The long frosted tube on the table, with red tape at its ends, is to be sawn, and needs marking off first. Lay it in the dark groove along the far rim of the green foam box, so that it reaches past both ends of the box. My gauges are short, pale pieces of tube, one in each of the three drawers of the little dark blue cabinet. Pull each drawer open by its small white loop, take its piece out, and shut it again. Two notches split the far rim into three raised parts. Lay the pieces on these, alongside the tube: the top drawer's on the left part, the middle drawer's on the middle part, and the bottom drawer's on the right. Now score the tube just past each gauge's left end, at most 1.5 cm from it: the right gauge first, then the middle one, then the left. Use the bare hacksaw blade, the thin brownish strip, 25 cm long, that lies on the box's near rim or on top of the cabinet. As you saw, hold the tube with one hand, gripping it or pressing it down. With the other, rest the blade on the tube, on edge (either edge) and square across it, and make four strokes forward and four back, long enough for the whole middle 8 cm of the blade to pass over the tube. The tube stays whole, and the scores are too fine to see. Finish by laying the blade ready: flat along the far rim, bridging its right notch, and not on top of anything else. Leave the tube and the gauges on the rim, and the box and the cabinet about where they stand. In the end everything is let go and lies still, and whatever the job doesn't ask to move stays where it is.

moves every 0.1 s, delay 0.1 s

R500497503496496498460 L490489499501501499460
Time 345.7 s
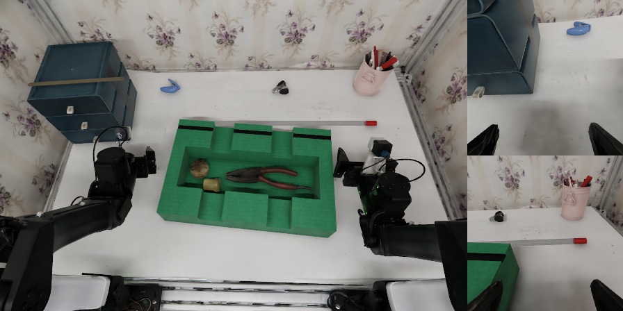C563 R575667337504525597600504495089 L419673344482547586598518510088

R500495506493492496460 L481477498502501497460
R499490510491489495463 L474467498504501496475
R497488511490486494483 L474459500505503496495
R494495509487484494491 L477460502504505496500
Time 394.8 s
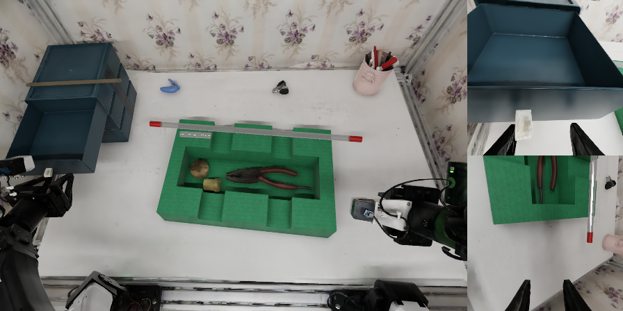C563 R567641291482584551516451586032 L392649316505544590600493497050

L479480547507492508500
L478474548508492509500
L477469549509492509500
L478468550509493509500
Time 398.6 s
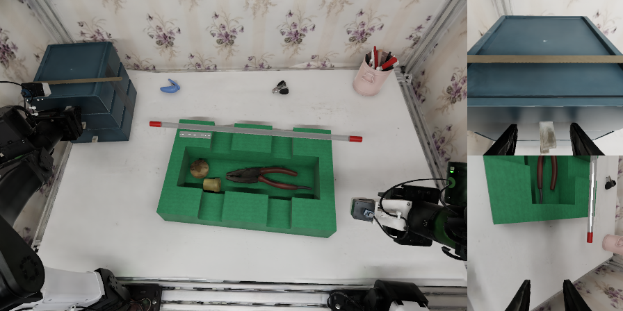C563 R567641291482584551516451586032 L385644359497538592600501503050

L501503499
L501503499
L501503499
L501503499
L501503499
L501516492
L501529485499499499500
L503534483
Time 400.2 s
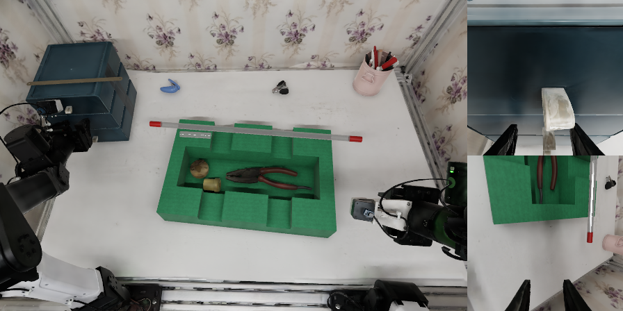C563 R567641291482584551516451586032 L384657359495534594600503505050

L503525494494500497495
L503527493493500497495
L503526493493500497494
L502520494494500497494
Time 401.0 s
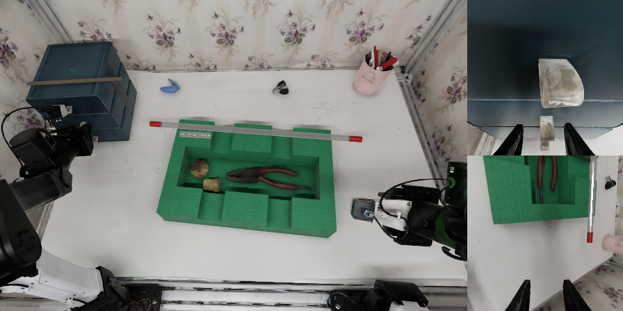C563 R567641291482584551516451586032 L385663358496538592600500504036

L500501499499500500494
L500500500500500500494
L500500500500500500494
L500499500500500501494
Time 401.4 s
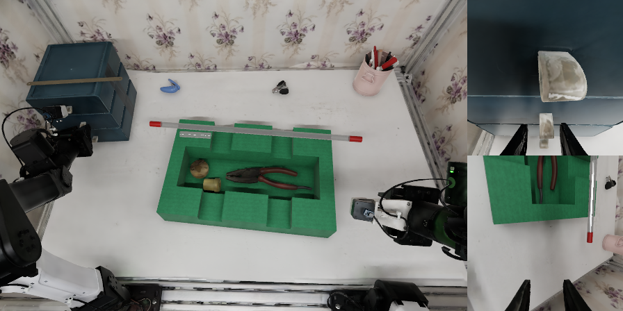C563 R567641291482584551516451586032 L385663358496539592600500504028

L500499500500500501494
L500499500500500501494
L500499500501500501494
L500499500501500500494
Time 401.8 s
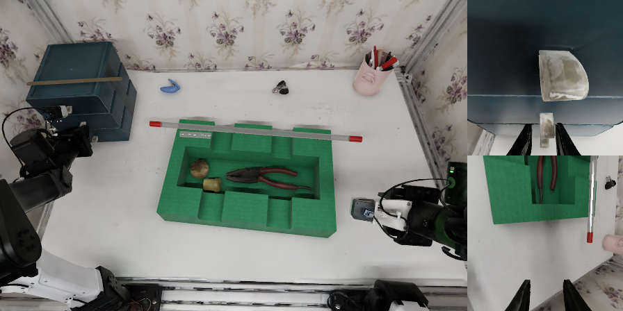C563 R567641291482584551516451586032 L385663357496539592600500505019

L500499500501500500494
L499498501501500501494
L499498501501500501495
L499497501
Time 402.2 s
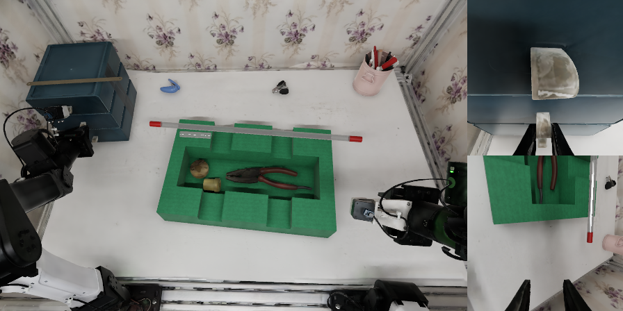C563 R567641291482584551516451586032 L386664357496540592600500504013

L498497501
L499497501
L500498486
L501498471
L502498459
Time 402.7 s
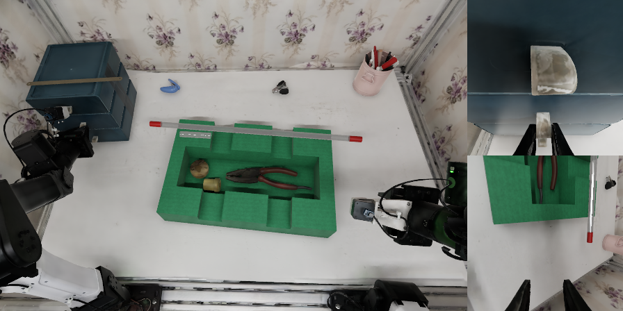C563 R567641291482584551516451586032 L386664355496539592600501505013

L503498454
L503498455
L503498456
L503498456
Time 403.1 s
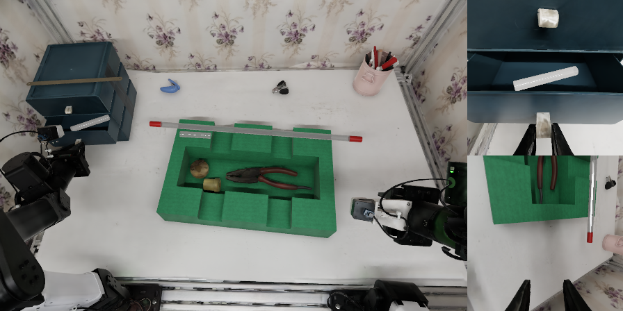C563 R567641291482584551516451586032 L386664342495538592600501505013

L503498455
L504498456
L506498457
L507498458500503499500
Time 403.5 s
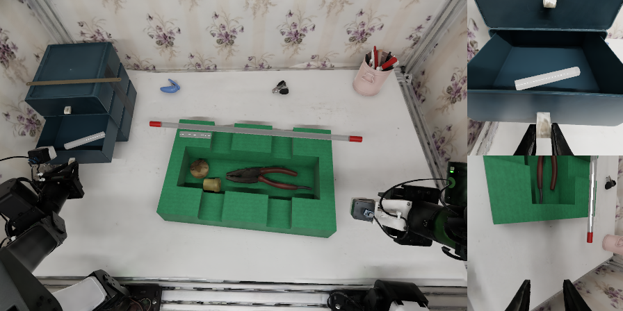C563 R567641291482584551516451586032 L386664325493539592600502507013

L507497462500503499500
L507497467500503499500
L507497480500503499500
L506497491500503499500
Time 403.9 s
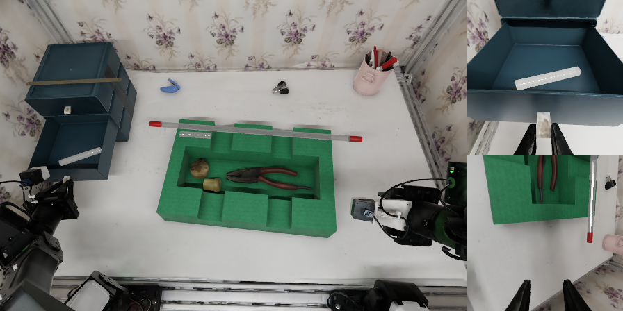C563 R567641291482584551516451586032 L386664314493539592600502507013

L506496498501503499520
L505496499501503499520
L505497499501503498513
L505498499501503498500
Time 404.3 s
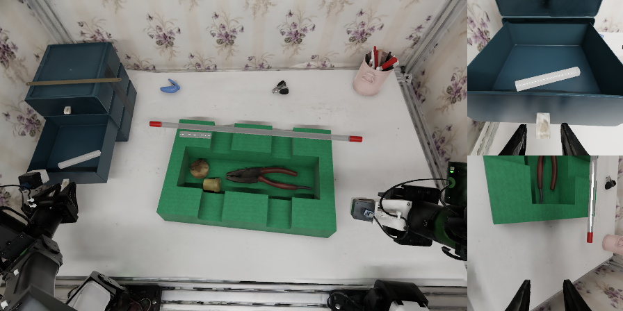C563 R567641291482584551516451586032 L386663313493539592600503506032

L504498500500502498500
L503498500
L502481497493501498500
L501464495486500498500
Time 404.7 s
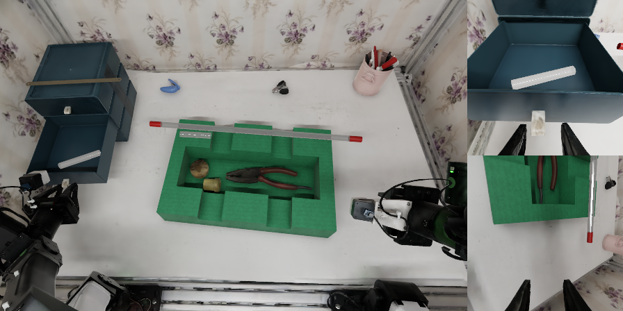C563 R567641291482584551516451586032 L388663313496540591600500504032

L500457496481500499500
L503473494476499496500
L508503497471498491500
L507518500469497490500
